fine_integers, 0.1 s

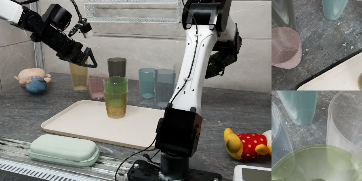R 498 -260 116, 41 71 -57, 87 -50 1, 91. L 352 92 175, 67 -37 -64, -49 -87 -1, 91. Camera -551 -403 403, 90 31 -31, 32 -95 0
49832,-25993,11622,-21042,-12320,-11133,9126,35162,9220,17507,25846,-6768,12101,9090

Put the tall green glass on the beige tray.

49858,-26005,11626,-21048,-12326,-11145,9212,37822,11333,16126,26012,-6239,12367,9218
